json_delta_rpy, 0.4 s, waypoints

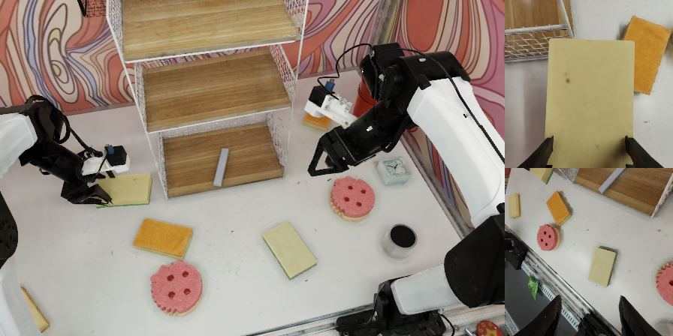R 243 -217 247, 13 54 -83, 45 -78 -43, 54. L 385 203 94, -8 -49 -87, -99 11 2, 57. Camera -123 -9 789, 58 -12 -81, -22 -98 -1

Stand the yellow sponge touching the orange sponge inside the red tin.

{"right": {"position": {"x": -6.4, "y": 51.0, "z": 27.1}, "rotation": {"roll": 16.4, "pitch": 4.3, "yaw": -12.2}}, "left": {"position": {"x": -70.9, "y": -39.3, "z": 56.5}, "rotation": {"roll": -12.9, "pitch": 0.6, "yaw": 10.5}, "grip": 0.18}}
